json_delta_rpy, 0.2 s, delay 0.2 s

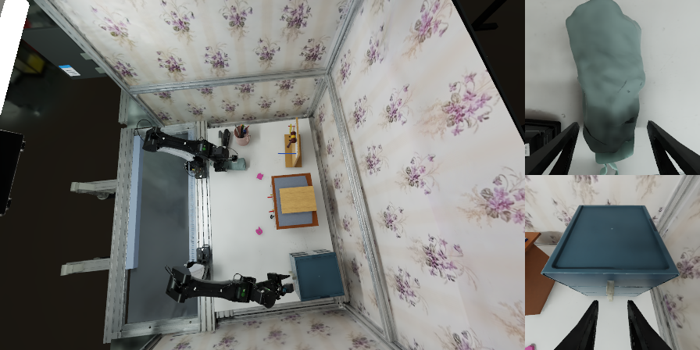R 442 -390 214, 85 2 -53, 2 -100 0, 35. L 165 278 37, 33 -4 -94, -12 -99 0, 88. Camera 352 -168 1279, 3 27 -96, 99 -11 0

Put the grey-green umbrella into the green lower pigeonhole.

{"right": {"position": {"x": 0.1, "y": 0.0, "z": 0.3}, "grip": 0.40}, "left": {"position": {"x": 0.5, "y": -0.2, "z": 0.5}, "grip": 0.99}}
